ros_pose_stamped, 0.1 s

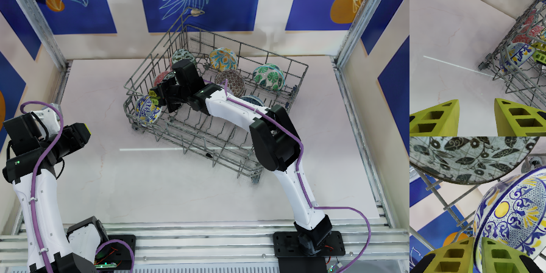R 448 165 162, 34 81 -47, -60 -21 -78, 5. L 266 343 235, 77 -16 -62, 14 -90 42, 29. Camera -179 -4 938, 52 0 -86, -2 -100 -1
right_pose: {position: {x: 0.4482, y: 0.1653, z: 0.1623}, orientation: {x: -0.776, y: 0.367, z: 0.026, w: 0.513}}
right_gripper: {position: 0.0048}
left_pose: {position: {x: 0.2656, y: 0.3427, z: 0.2347}, orientation: {x: 0.886, y: 0.156, z: 0.406, w: 0.164}}
left_gripper: {position: 0.0287}

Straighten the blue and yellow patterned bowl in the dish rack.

right_pose: {position: {x: 0.4534, y: 0.1711, z: 0.1695}, orientation: {x: -0.766, y: 0.357, z: 0.021, w: 0.534}}
right_gripper: {position: 0.0000}
left_pose: {position: {x: 0.2655, y: 0.3425, z: 0.2345}, orientation: {x: 0.886, y: 0.155, z: 0.405, w: 0.164}}
left_gripper: {position: 0.0289}
